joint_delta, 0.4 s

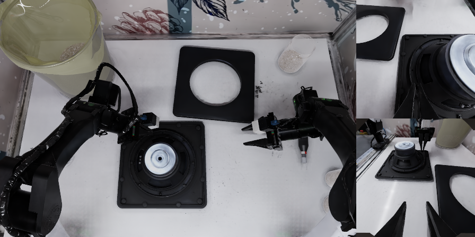R joints -6 118 77 -67 -60 -109, 335 -194 98, -5 88 -48, 100 6 0, 41. L joints -12 116 76 -42 45 75, 357 106 64, -5 -71 -71, -100 3 4, 7. Camera 147 2 848, 31 1 -95, 0 -100 -1

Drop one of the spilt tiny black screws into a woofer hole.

R500500500500500500499 L497527504546554490493
